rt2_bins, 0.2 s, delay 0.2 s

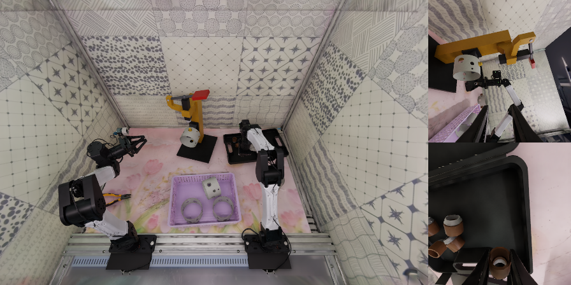R 473 -243 62, 12 1 -99, -99 8 -12, 26. L 399 284 280, 56 -83 7, -19 -5 98, 32. Camera -118 -60 895, 63 -1 -78, 0 -100 1

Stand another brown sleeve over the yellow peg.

0 123 143 136 115 112 147 255 128 128 128 128 128 128 167
